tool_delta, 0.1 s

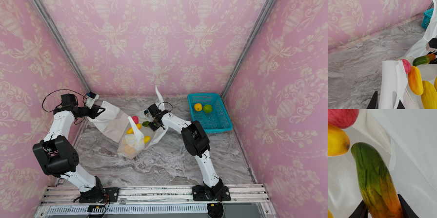R -72 836 525, -28 91 31, 70 -3 72, 40. L -386 661 541, 55 55 62, 79 -12 -60, 18. Camera 880, 0 77 63, 100 0 0

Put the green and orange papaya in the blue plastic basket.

R511471456505501472496 L501500499500500501496
